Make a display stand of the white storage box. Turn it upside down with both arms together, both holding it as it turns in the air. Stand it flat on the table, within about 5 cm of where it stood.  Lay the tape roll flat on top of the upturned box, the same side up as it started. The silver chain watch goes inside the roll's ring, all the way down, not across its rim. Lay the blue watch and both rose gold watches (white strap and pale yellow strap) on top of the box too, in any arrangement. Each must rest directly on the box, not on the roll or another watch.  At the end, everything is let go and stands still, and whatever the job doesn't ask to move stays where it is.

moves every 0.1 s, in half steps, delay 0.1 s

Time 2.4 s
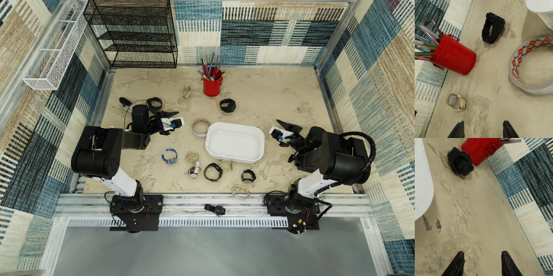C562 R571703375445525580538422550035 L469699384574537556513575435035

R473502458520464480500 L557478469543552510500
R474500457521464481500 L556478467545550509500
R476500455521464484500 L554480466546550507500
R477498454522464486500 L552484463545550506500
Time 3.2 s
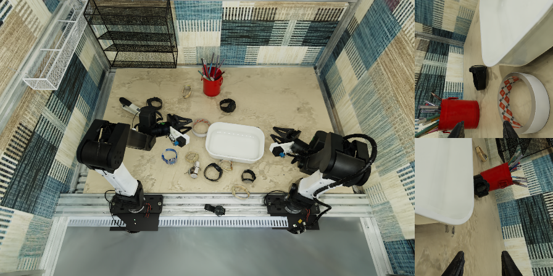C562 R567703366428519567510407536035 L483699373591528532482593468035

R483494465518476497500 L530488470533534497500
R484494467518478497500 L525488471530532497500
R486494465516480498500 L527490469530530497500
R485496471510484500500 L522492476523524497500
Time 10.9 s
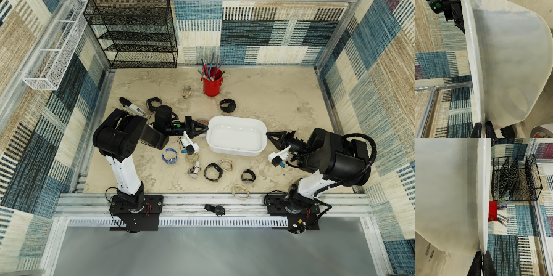C562 R560693362417513554490401508003 L499693369598519510481598501004

R493436485472504506500 L509416521475508497500
R490464480462504509500 L506440518463508498500
R486482475459504512500 L505456516457506500500
R486498478427508536500 L503472510418496498500
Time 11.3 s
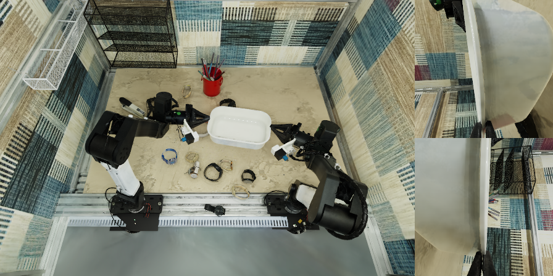C562 R561684361420518558493402521003 L500684373598518504482598488004

R485502481401512561500 L501478504384488496500
R488504484378516581500 L502486499354480494500
R490496490370520590500 L501488494340478492500
R492490493366522595500 L504486492334476491500
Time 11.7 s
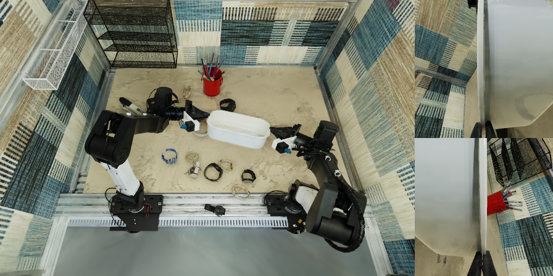C562 R559686359420521556523425562003 L500683375598518503488577437003

R494486495363524598500 L504486492331476491500
R495484496362526599500 L505484491329476490500
R495484496360526600500 L505484491327476489500
R495482496360526600500 L505482491327476489500
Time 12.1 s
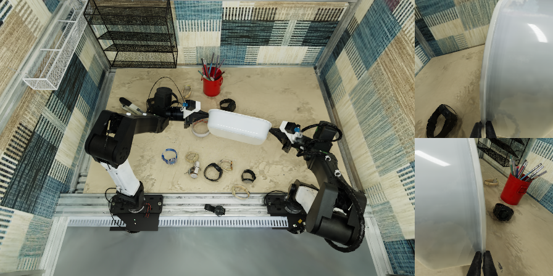C562 R559686359419520555555494584004 L500684377599516504503507400004

R496482498360526600500 L505482491330476489500
R494480499363526600500 L505482491330476489500
R496478501364526599500 L505482491330476489500
R496478501364526599500 L507482492330476489500
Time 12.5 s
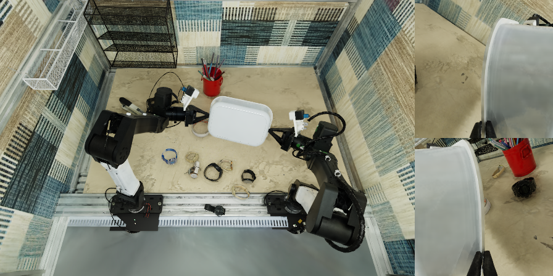C562 R559686359418519555546578542004 L499686378599515506516425436004

R496480501368526597500 L507482490330476489500
R505488494406512562500 L517490477381480496500
R514498489445496530500 L526496462430486504500
R521510484476484505500 L532510450467490510500
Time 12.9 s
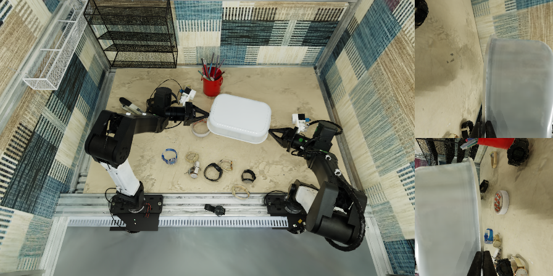C562 R560687359418521553521598494003 L499688378598518510519403487003

R520522477492476493500 L533524442488494514500
R516540468501474489500 L532542443497496515500
R512550466506474485500 L530552447504498515500
R506556465512476486500 L526558455507500512500
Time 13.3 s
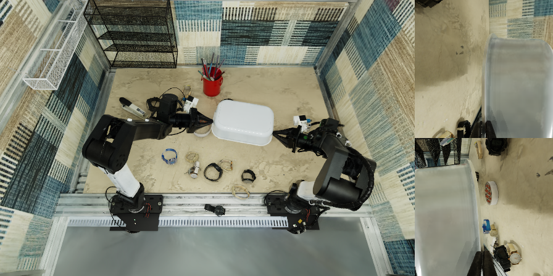C562 R565696358414529543526596486003 L503696370594529515530405497003

R504560469513478485500 L525558463512500509500
R501558479513482485500 L524556479515502509500
R496558485511486481500 L521558489516504511500
R494554489509490483500 L518550494517506512500
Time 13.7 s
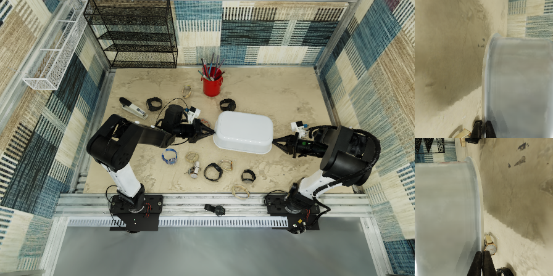C562 R567705356414535538533594489003 L504706367592536516537407497003

R491556489506492485500 L516544495518506514500
R490554490503494488500 L516538495517506515500
R490550490501494489500 L516534495515508513500
R490542490501494492500 L515528493513508510500
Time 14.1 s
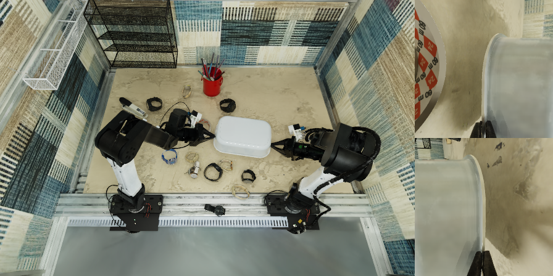C562 R566714355417542537542590491003 L504715367588545518546411494003

R490536493501494492500 L516522495513508507500
R491528495501496494500 L518512497511508504500
R492522493501496494500 L518506497510510503500
R492516493 L519500495510510500500
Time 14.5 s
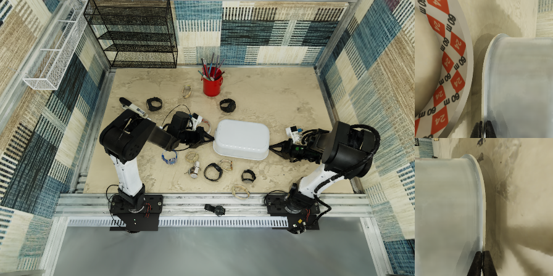C562 R566717355419545536545589491003 L503719367585549519551414493003

R494512492 L520494497510510497500
R494508492 L520490497509510495500
R494506492 L520486497509510495500
R497504492501498502514 L516486498508508494514
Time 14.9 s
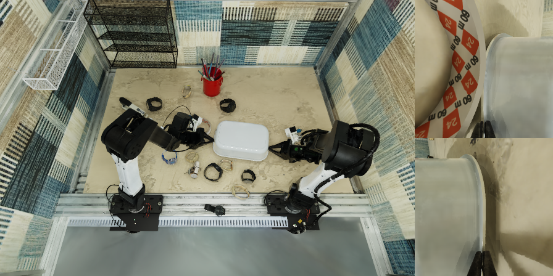C562 R566719355419547536547588491003 L503721367584550519552415493002

R501504492503498500508 L510486500506508495510
R503504490 L506488501505506496500
R504500489501498502500 L503488498505506496500
R505500491 L500490500503504498500
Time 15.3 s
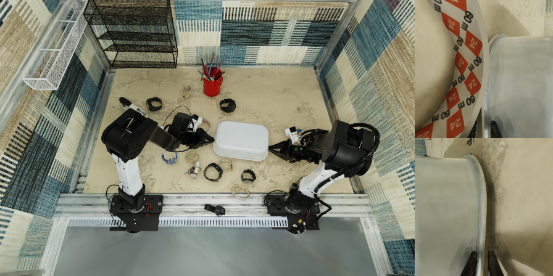C562 R567720355420548536548587491012 L503722367584551520553416492012

R505498494 L501490502503504498500
R506498495 L503490500502504496500
R506498498 L500490503
R506500498 L500490503
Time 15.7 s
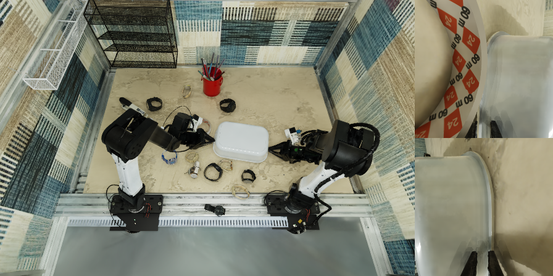C562 R566720354420548535548587491012 L503721366584551519553416492012

R507500500 L500490503
R506500498 L500490503
R504498499 L500490503
L499492506
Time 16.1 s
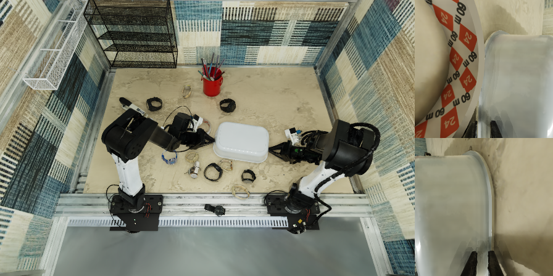C562 R567720354419547535548587491012 L503721366585550517552415491012

L499494506
R502498503 L499494506
R502500503 L499494506
R502500503 L499494506
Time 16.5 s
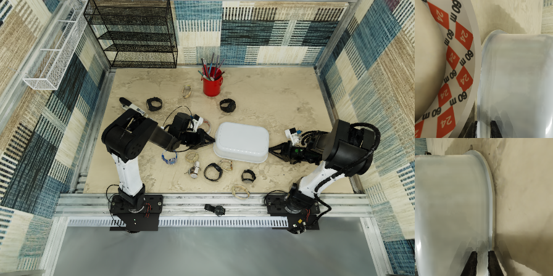C562 R567720354419547535548588492012 L504721366585550517552415491012

L499496506
L498498504
hold
hold
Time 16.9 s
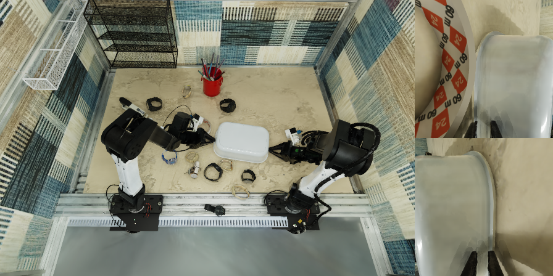C562 R567719354419547535548588492011 L504720366585549517551415490012

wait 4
R510494500497500490500 L490494503503500510500
R519486498497500480500 L481488505504500522500
R523466497493500465500 L476468505505498536500
R524452492491500452500 L474460502507498548500
R517426487484500447500 L475444494501498557500
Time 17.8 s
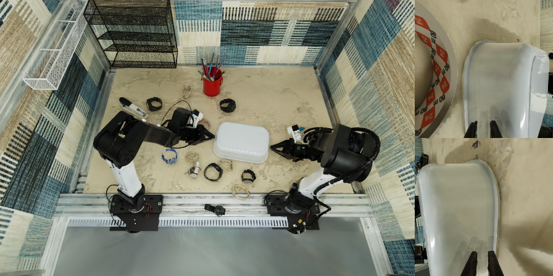C562 R570712356428558537561579495011 L503709370579556523560422483012

R508412481479502446500 L475438481497498565500
R480432467476504455523 L468476484491502557500
R456460453473508465523 L455518491487506548500
R439486444472510474512 L446558499480510540500
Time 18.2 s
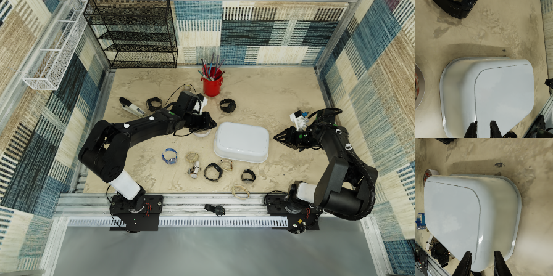C562 R564698354439572533576565496034 L503695372569568525572435477012

R438502449475514471500 L448568505479516539500
R440508461480518465500 L463558511484526535500
R446514469487522460500 L472544509489532531500
R450514478491526456500 L476536505490536530519
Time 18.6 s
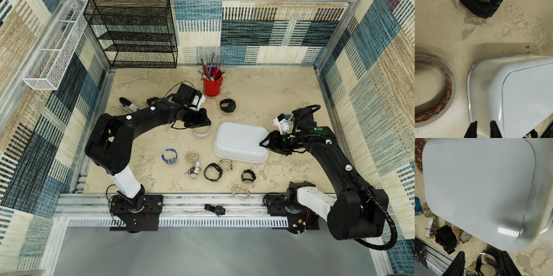C562 R549699344449584520585553494034 L498699378561578518579445471016

R454508493497528454500 L474538502489538531519
R458496504506530458500 L474538499488538530510
R456494509507530457500 L472542499488538530500
R454496503509528455500 L469542499489540531500
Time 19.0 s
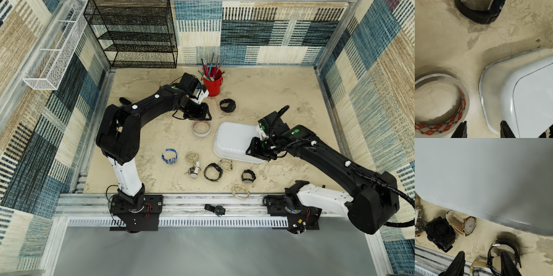C562 R537700339467593516594534492034 L497699384555583510577454457030

R461496505510526460500 L471542495490536530500
R460500503511524459500 L470542498492538532500
R460504500510522454500 L466542498494540535500
R468504502511518461500 L469540499493532530500
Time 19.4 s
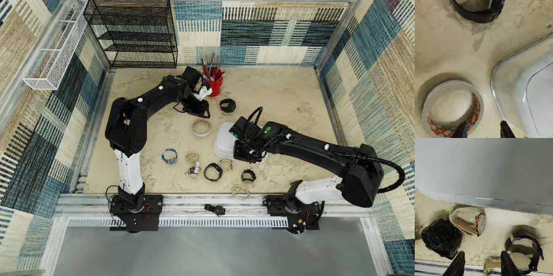C562 R525702336487598515598515488034 L496699388547588504573464442030

R486526505511516459500 L466544498494534532500
R506538508513514457500 L465544497496536534500
R509536508514510462500 L469542496495532529500
R513532510512506460500 L469546496496534531500
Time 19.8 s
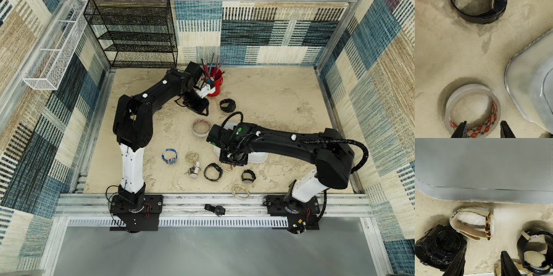C562 R522708335504599514599499485034 L495700392540592502566473430030

R517522515514504462500 L468546494496534531500
R515518516515504463500 L472544496496532528500
R518510514514502472500 L472548494499534528500
R521496511514500479500 L474550489499534528500
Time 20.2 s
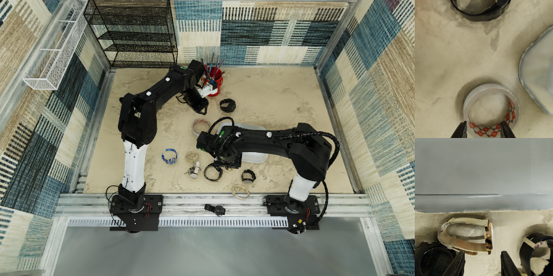C562 R522714335518597513597484483034 L493702394531595503555484418030

R518488514515500486500 L477548490499532526500
R515486513514498489500 L481548492502534526500
R514488512514498489500 L483548491504536525500
R514490512513498490500 L487546490503534523500
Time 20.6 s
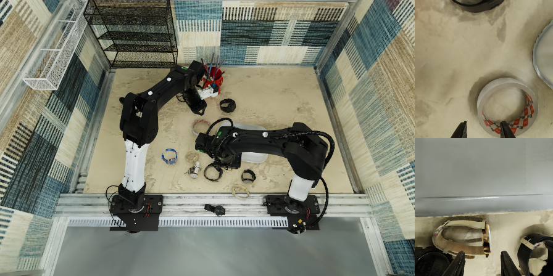C562 R522713335520597514597483483034 L491704396525597505545493411030

R513490510511498491500 L490548490507538522500
R510492510510500493500 L487552487511542524500
R506494508508500497500 L489550483504532522500
R502496503 L489536483499522516500
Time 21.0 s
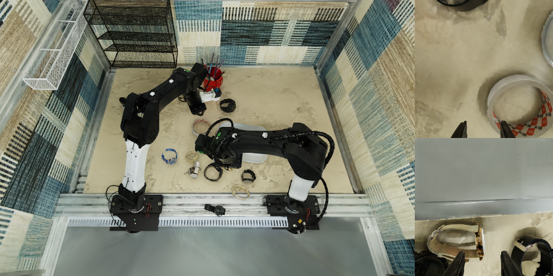C562 R524712336523595518596480482034 L491708396519598508528502404030

L494518489499512511500
L492518486496506508500
L491520485493502508500
L491520482492502509500
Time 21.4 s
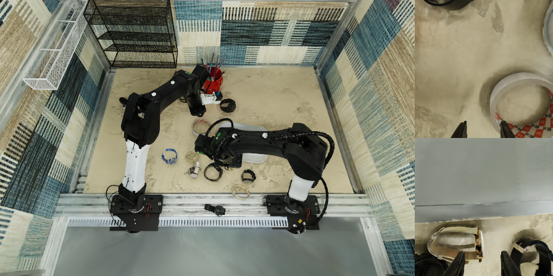C562 R524712337524595520596480482034 L491708397518598510524505403030

L491518482493500508500
L494518482492500506500
L495516484492500506500
L497508492495500504500
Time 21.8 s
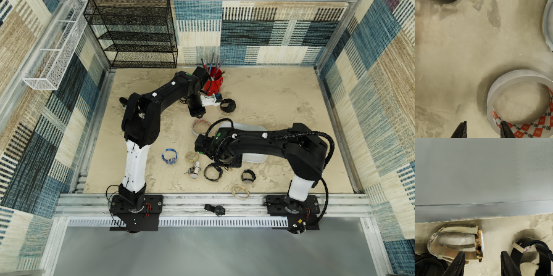C562 R524712337524595520596480482034 L490709395515599508523504403030

L498508497
L500506500
L500506500
L501506502
